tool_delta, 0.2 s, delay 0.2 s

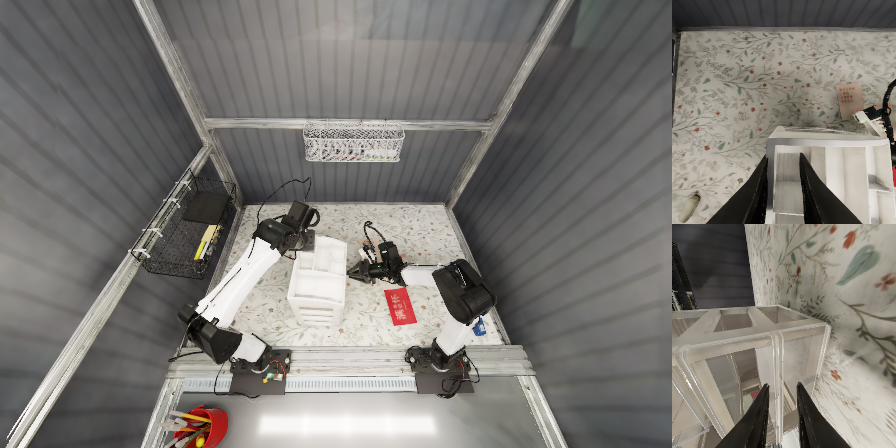R 57 819 396, -90 42 6, 42 91 -1, 25. L -116 628 430, 4 85 53, 100 -2 -4, 32. Camera 894, 0 78 63, 100 0 0

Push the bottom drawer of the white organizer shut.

R487489450511496503501 L501494462504495502507
